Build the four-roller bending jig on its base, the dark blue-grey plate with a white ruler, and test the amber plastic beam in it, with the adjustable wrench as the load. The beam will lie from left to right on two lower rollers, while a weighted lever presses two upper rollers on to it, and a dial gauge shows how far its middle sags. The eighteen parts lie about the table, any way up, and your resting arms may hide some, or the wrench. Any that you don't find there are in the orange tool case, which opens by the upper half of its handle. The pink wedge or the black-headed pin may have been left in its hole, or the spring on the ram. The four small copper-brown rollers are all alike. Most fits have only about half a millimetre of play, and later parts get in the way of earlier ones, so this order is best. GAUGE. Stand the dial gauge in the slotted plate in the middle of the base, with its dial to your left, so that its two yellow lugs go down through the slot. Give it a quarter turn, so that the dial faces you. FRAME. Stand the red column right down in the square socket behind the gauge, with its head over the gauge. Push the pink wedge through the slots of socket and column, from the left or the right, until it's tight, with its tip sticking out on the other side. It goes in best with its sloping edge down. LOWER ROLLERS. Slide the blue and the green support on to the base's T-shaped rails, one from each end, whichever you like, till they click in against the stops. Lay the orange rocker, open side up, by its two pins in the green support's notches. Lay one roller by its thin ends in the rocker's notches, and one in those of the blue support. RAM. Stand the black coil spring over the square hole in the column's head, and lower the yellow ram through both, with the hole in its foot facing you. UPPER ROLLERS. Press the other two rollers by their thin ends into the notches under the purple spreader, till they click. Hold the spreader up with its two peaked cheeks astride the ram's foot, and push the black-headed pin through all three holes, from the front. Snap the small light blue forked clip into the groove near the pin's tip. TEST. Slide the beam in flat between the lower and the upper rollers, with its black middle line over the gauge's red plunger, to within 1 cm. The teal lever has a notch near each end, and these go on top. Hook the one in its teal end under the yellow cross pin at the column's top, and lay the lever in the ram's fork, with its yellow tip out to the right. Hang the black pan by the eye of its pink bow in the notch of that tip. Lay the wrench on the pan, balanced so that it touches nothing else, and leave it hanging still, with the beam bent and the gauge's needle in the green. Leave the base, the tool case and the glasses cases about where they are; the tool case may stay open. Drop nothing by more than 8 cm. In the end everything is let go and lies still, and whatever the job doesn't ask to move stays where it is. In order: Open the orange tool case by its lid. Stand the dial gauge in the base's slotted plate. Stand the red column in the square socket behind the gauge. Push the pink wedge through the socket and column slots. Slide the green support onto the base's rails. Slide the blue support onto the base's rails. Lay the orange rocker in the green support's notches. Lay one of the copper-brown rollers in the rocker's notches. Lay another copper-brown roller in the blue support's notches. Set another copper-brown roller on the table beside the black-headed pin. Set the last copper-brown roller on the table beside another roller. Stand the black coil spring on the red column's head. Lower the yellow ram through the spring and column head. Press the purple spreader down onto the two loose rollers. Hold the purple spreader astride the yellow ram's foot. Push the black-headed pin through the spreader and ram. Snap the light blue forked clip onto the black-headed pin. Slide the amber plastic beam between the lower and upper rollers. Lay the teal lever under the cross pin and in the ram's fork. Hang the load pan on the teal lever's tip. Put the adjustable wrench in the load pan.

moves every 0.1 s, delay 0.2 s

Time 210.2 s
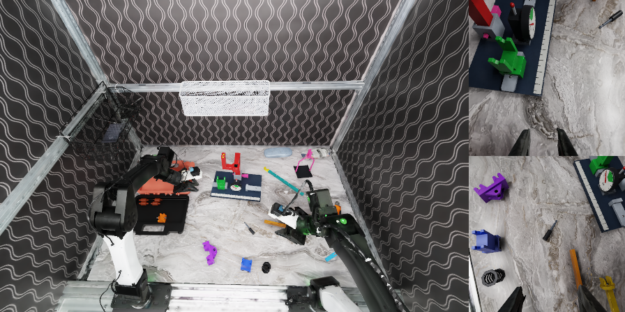C548 R531677320442577527536495593051 L451691371569572506505503400027

R483512491500504496500 L467477479501490506500
R477516486500502496500 L463476474500489506500
R484511492501503497500 L468479480500490505500
R484510494502504498500 L468478480501490505500
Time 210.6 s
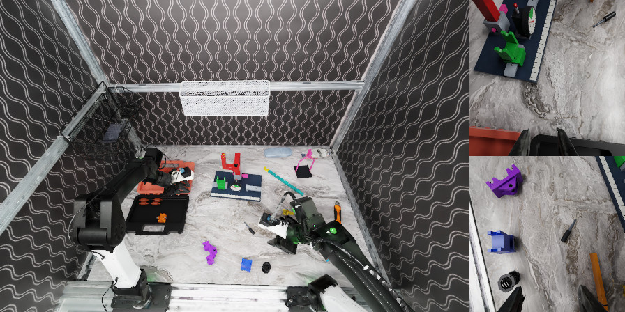C548 R524682313445581521532497595051 L444683365567573513513505401027

R482511493502503498500 L468479477501490505500
R476515487501500498500 L464477472500489506500
R477516487500500498500 L464474473501490506500
R480514492501502498500 L467476476502491506500
